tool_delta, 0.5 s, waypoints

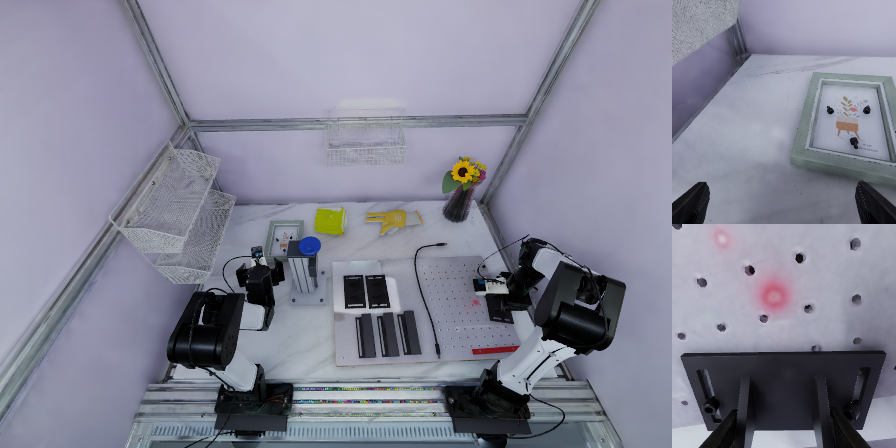R 510 838 381, -1 100 -1, 17 1 98, 52. L -275 784 496, -30 33 89, 95 12 28, 95. Camera 879, -2 76 65, 100 3 0

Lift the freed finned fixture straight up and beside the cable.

R500499489500500500491 L500500500
